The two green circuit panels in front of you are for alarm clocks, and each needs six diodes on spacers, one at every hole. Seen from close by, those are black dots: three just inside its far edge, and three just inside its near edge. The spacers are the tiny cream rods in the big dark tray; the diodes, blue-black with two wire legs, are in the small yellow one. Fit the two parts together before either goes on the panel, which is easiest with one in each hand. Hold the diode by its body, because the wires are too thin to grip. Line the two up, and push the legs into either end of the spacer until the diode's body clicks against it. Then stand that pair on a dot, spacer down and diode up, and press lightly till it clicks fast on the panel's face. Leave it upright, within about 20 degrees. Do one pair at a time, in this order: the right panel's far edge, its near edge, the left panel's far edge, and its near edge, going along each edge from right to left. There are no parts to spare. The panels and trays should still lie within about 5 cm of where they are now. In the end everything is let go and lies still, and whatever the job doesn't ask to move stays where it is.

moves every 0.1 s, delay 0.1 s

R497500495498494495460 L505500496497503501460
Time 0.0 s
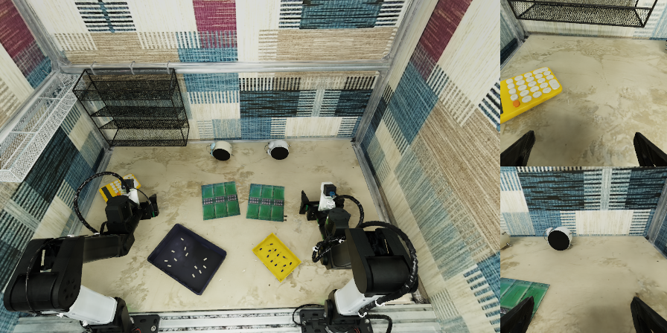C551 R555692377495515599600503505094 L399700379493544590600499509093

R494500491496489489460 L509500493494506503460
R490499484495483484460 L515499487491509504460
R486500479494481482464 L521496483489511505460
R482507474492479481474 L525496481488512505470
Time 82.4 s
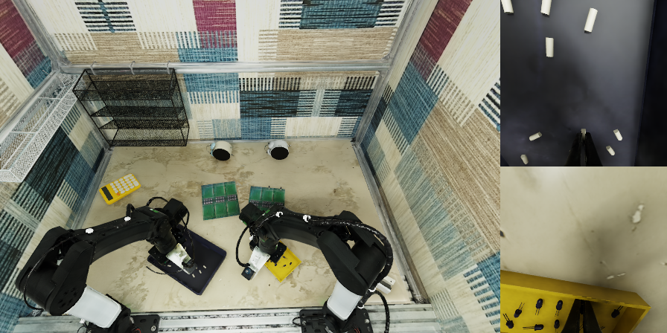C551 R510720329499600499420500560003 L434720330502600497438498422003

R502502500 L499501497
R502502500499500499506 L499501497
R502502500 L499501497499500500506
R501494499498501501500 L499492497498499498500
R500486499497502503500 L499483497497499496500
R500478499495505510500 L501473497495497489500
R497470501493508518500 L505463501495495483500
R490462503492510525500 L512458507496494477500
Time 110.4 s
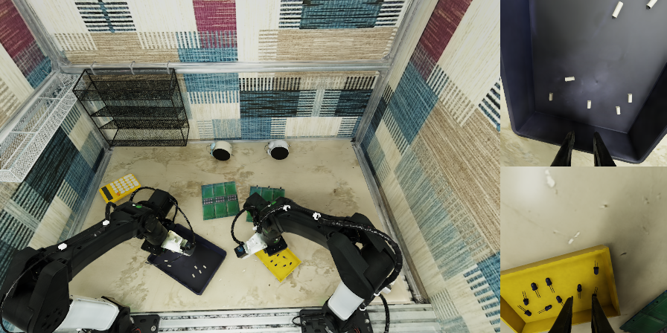C551 R511714335498600505457495590018 L431709337504599510465511407019

R501502499
R501502499
R501501499
R501501499
R501501499
R501501499
R501501499
hold
R501501499
R502506498498500498500 L500508500497502502500
R503509497497500497500 L499515499495504503500
R503510498497500497500 L498516499495504504500
R502508499 L498514499496503503500
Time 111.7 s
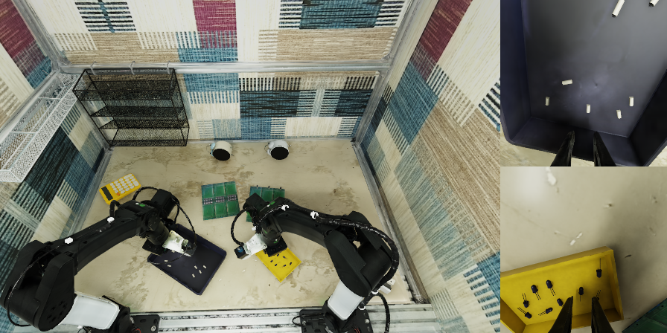C551 R512716335500600502457498590018 L431712337502600506463506407019

R501507500499500499500 L498512499497502502500
R501507500499500499500 L498512499497502502500
R501508499 L498512499497502502500
R501507500499500499500 L498512498497502502500
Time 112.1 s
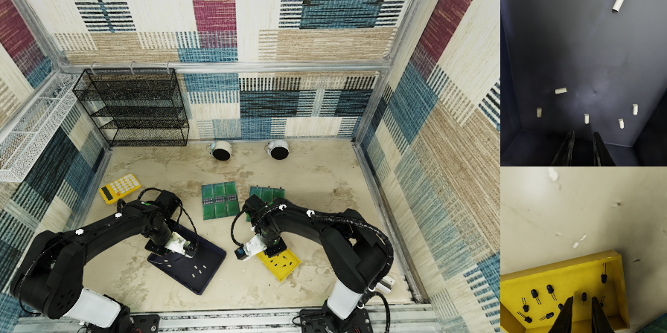C551 R512718334501600500457500590018 L431716337501600503462503407019

R501505500 L498508498498501502500
R501506500 L498508498498501502500
R500507500499500499500 L498509498498501502500
R500507500 L497509498497501502500
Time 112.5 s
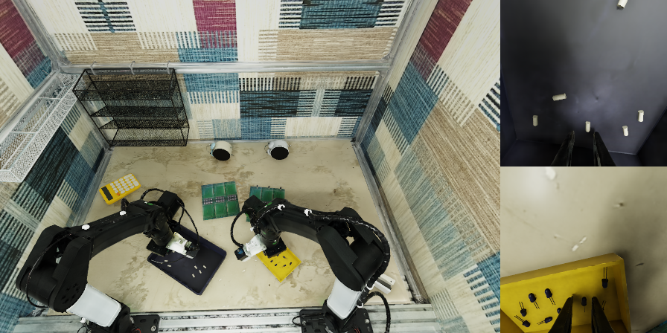C551 R512719335502600500457501590018 L431718337500600501462501408019

R500505500 L497506497
R500502500 L497503497
L498501498
L498501498
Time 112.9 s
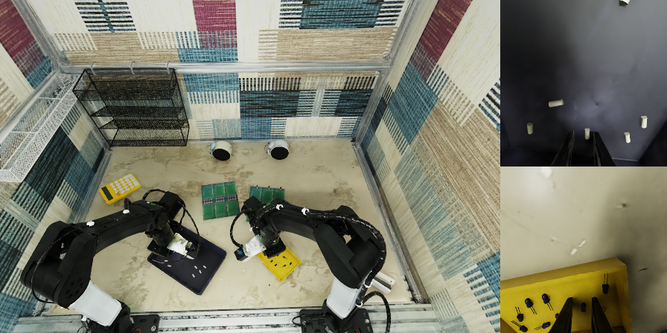C551 R512720335502600499457502590018 L431719337500600500462499408019

L498501498
L498501498
L498501498
L498501498
L498501498
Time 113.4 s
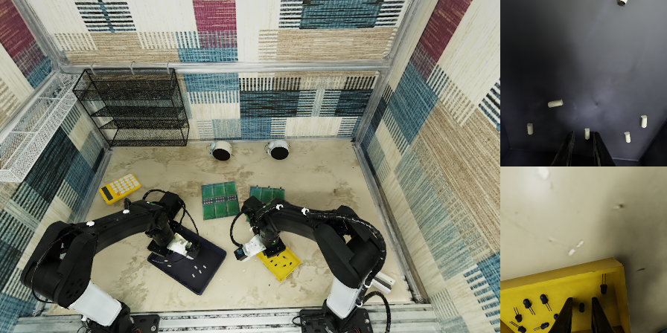C551 R512720335502600500457501590018 L431719337499600500461499408019

L498501498
L499501498
L499501498
L498501498
L498500498
L498500498
L499500498
L499500498
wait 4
R500502500 L500502499
R501503499499500499500 L500503499499500500500
R500503499499500499495 L500502500499500500495
R501503499499500499495 L500502500499500500495
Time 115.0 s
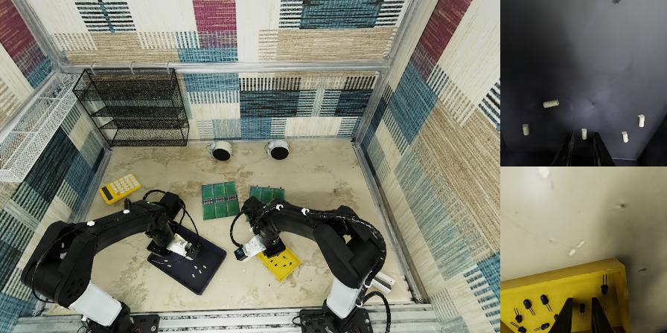C551 R512720335502600500457501590016 L430720336498600499461498408017

R501503499499500499493 L500502500499500500493
R501503498499500499494 L501501500499500500494
R501503498498500499495 L501501500499500500495
R502503497498500499495 L500501500499500500495
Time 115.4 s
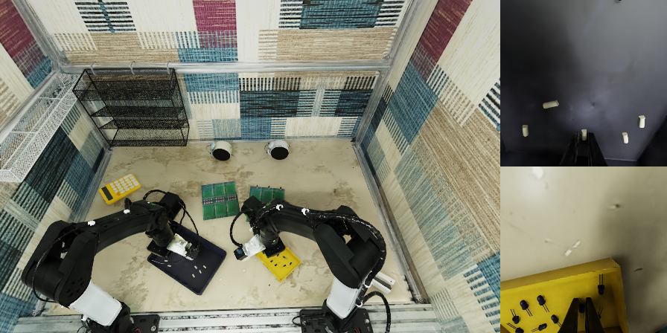C551 R511720336502600501457500590004 L430720337498600499461498408007

R502502496 L500501500499500500495
R502502496
R502502496 L500501498
R502502496
R502502496498500499506 L500501499499500500506
R502495496497500501500 L500492499499500498500
R502487496497501503500 L500482499499500495500
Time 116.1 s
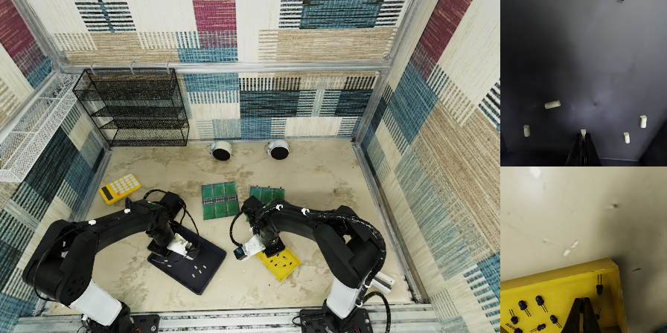C551 R511720336502600501457500590003 L430720337498600498461497408003

R501479496496503511500 L502472499497498488500
R499470496495504518500 L505463503498497481500
R493463503497505525500 L513458507499496475500
R487461504498504529500 L520459506499497473500
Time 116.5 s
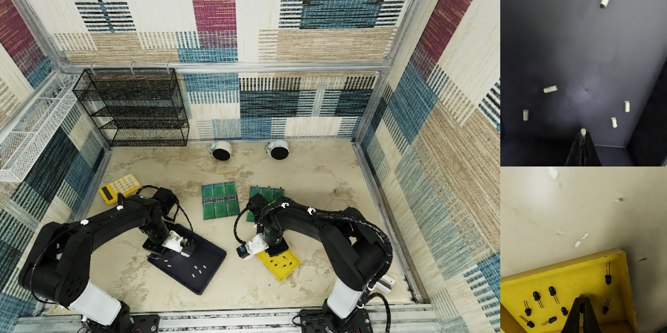C551 R513717334495600496462502592003 L429715336507599492464495407003

R483464504498503530500 L528464506498498472500
R481466504497502530500 L534468506498498471500
R478465507498502531500 L538472508498497470500
R476464509499503532500 L539476510497497470500
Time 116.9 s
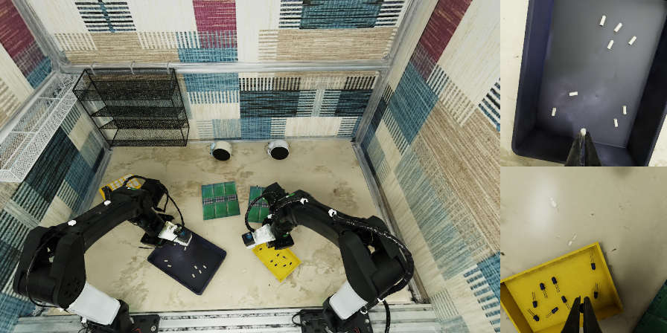C551 R511709335469595492470498595003 L436706338533594488468500405003

R475461511500503533500 L540480512497496470500
R474460513502504533500 L541481514497495470500
R474460514502504534500 L542480517499495470500
R474459514502504534500 L542479520500494469500
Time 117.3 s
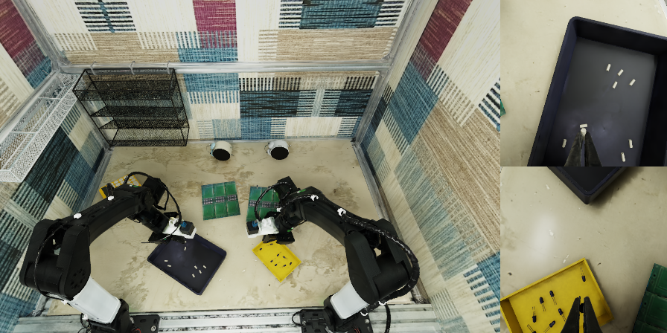C551 R507703337448585490476497597004 L444704338552583483471498404003

R474458515502505534500 L542479521500493469500
R474456516503505534500 L543479521500493469500
R475455516503506534500 L542480519499494469500
R475453518503506534500 L542481516498494469500
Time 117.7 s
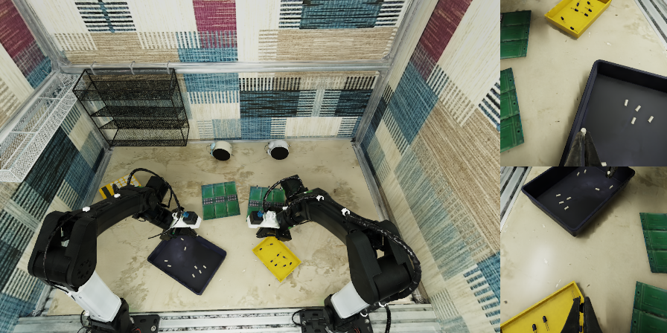C551 R501697340425566491485496599004 L456702343574565484479501402003

R476452519504506534500 L541480516498494468500
R476450520504506534500 L541478516498494468500
R477450520505506534500 L540476518499495468500
R477448520505506535500 L540474519500495468500
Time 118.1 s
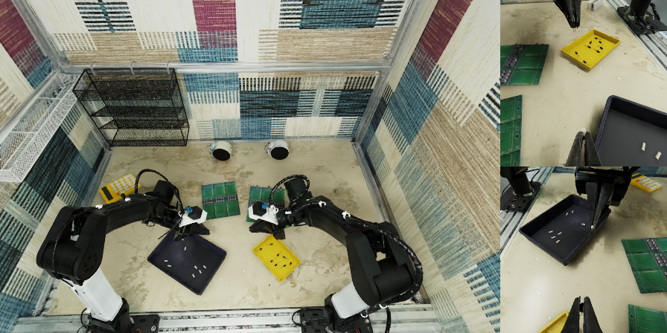C551 R495692343411545496495500600004 L466702345589544486486497401003

R476451520507505534500 L538472518501496468500
R476453518508504532500 L534470518502496470500
R478457517509503527500 L529467517504497473500
R481464512509502524500 L527465513506498475500
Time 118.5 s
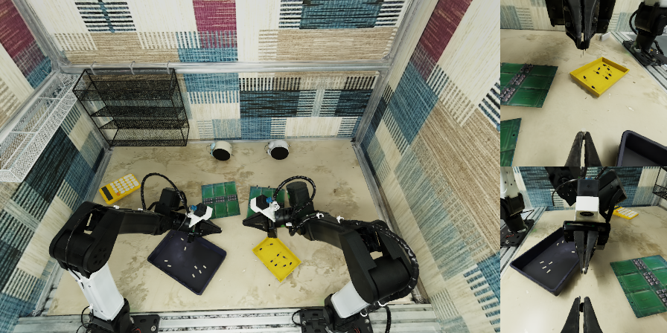C551 R490689347403523503504504600004 L475703348596525490492492401003

R485467509511502521500 L524465509507499478500
R489468507512502518500 L520465505508499480500
R491469506513502516500 L516464504509500482500
R494471506513502514500 L511466503509499486500
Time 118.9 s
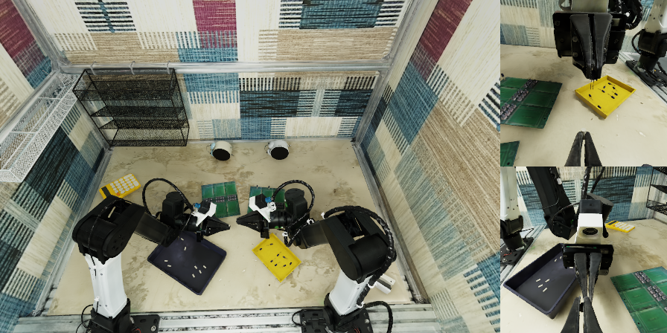C551 R486689348401512504505507600004 L480701349599512492493489401003

R494475506512502511500 L509468503510499489500
R495477505511503509500 L509472502509499491500
R495479504511502508500 L509478502508498493500
R497481504510502507500 L506482503508498494500
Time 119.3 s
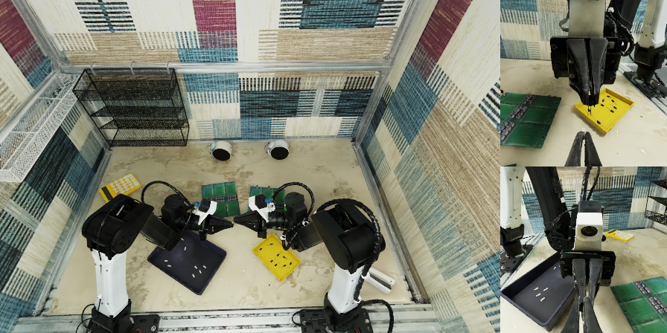C551 R484687348400505504505505600004 L483697348599504490491491401003

R499482505510502506500 L504483505508498495500
R500481505510503505500 L502484506508498495500
R500481504510502505500 L502484505508498496500
R500482504509502504500 L502484505508498496500
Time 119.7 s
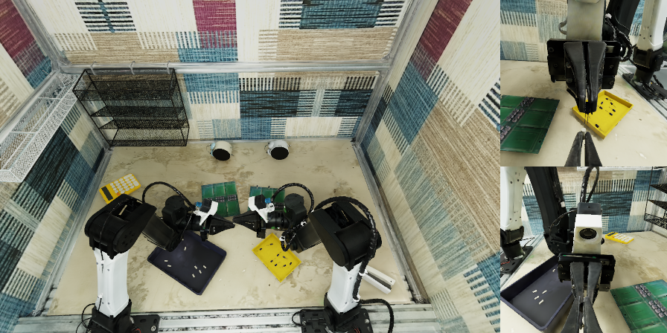C551 R484687348400504505505505600004 L484697348599504491491490401003

R500482504509502504500 L502484505508498496500
R500484504508502504500 L502484505508498496500
R500485503507502503500 L501486504507499496500
R500487502506501503500 L501489502505499497500
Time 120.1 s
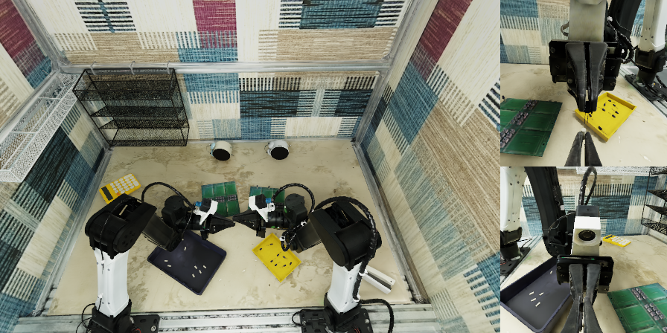C551 R484685349400501506506500600004 L484695349600502492492495400003

R500491501504500502500 L500492501503500498500
R500494500 L500496500
R499497500 L500498500
R499498500
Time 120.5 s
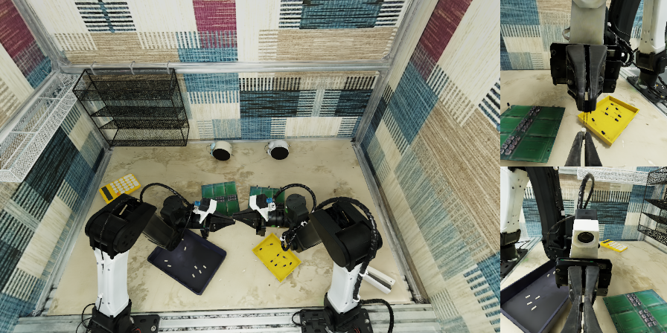C551 R484683349400500507507497600004 L484693350600500493493498400003

hold
hold
hold
hold
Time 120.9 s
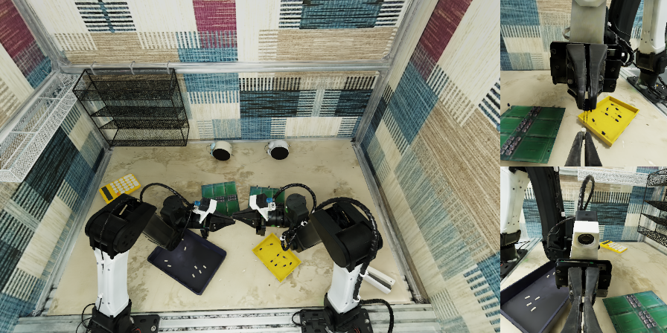C551 R484683349400499507507497600004 L484693350600500493493498400003

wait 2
R500506501497500499500
R500510502496500498500
R500511502496500498500
R500514502495500498500
R500517501495500497500
R500520502494500497500
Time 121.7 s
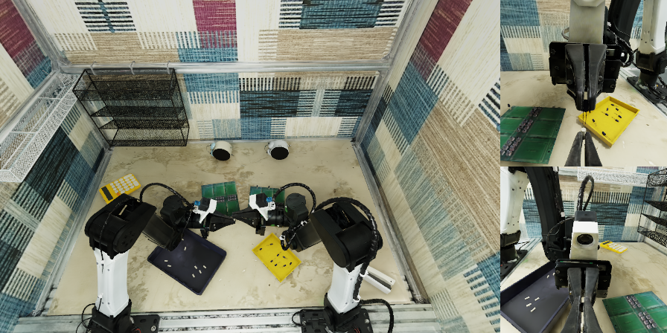C551 R483683349400499507507497600004 L484693350600500493493498400003

R500521502494500497500
R500521501494500497500
R501519501494500497500
R501516501495500498500
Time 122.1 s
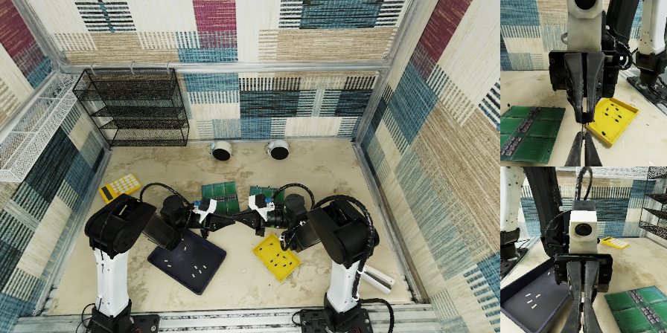C551 R483685350400501507507500600004 L484693350600500493493498400003

R501514501496500498500
R501514501496500498500
R501512501497500498500
R501512500496500498500
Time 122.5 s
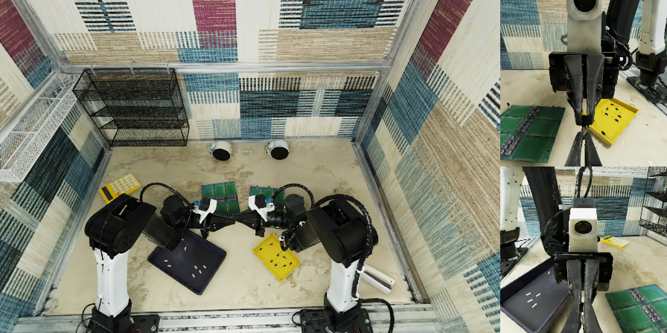C551 R483686350400501507507501600004 L484693350600501493493497400003

R501512501497500498500
R501512500497500498500
R501510500497500498500 L500498500
R500507499 L500498499
R500503499 L500498499
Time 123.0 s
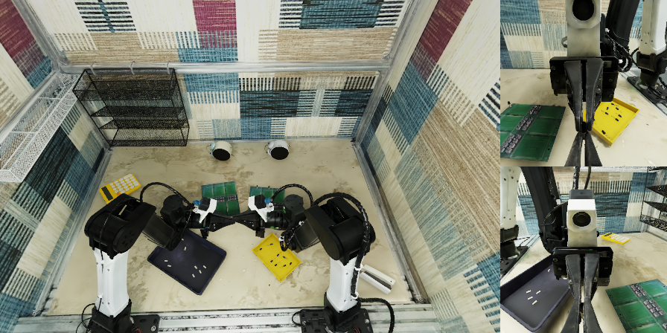C551 R483689350400503507507503600004 L484693350600501493493496400003

R500502499 L500498499
R501502499 L500498499
R501502499 L500498499
R500502499 L500498499
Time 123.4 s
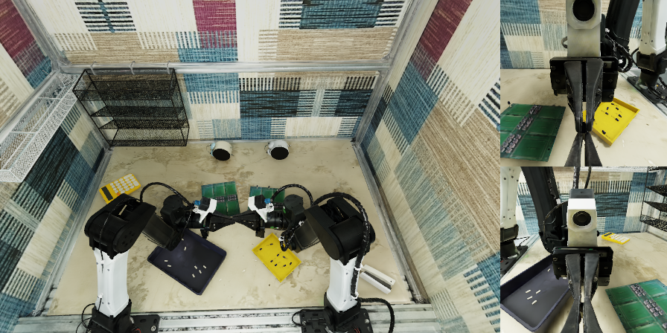C551 R483689350400503507507503600004 L484693350600501493493496400003

R500502499 L500498499
hold
R501502499
R501502499
R501502499
hold
R500502499
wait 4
R500498500500500500540
R500495500501500500540
R502489501504500502534
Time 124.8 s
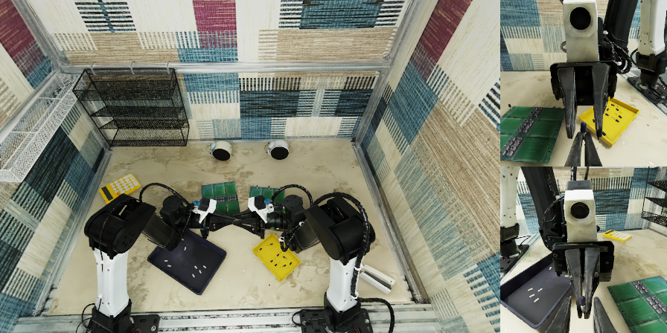C551 R484692349400506506506509599042 L484690350600499493493502400003

R503478502509500504513 L500510501495500503500
R502473502510502497507 L500513501494500503500
R501471502509505490500 L500513501494500503500
R500471503508507484500 L500511501495500503500
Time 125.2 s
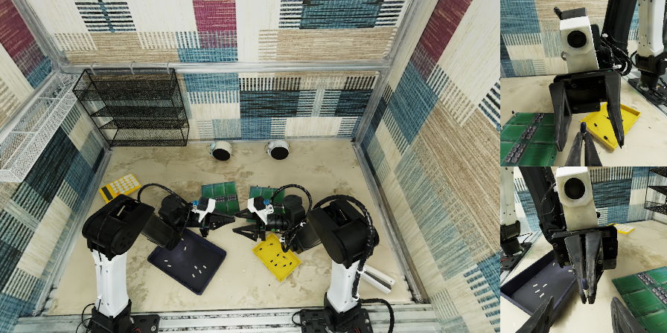C551 R485689348401511507508509599055 L484690350600499493493502400003

R499479505505509479500 L500510501495500502500
R497490506501509476500 L500509501497500502500
R498495505499510474500 L500506501
R498496505499511474500 L500503500
